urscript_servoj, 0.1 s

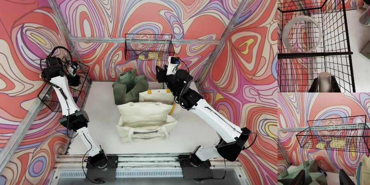R joints 40 85 91 -5 22 9, 398 -62 472, 95 30 1, 30 -94 -17, 54. L joints 27 120 153 -91 14 31, 420 476 325, 55 2 -84, -9 -99 -8, 17. Camera -119 80 886, 63 -2 -78, -1 -100 1
servoj([0.6895, 1.4815, 1.5829, -0.0906, 0.3788, 0.1543]) # right
rq_move(106) # right
servoj([0.4714, 2.1023, 2.6624, -1.5879, 0.2396, 0.5353]) # left
rq_move(207) # left

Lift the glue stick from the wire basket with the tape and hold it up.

rq_move(105) # right
servoj([0.4451, 2.0752, 2.7204, -1.5503, 0.3944, 0.4260]) # left
rq_move(221) # left
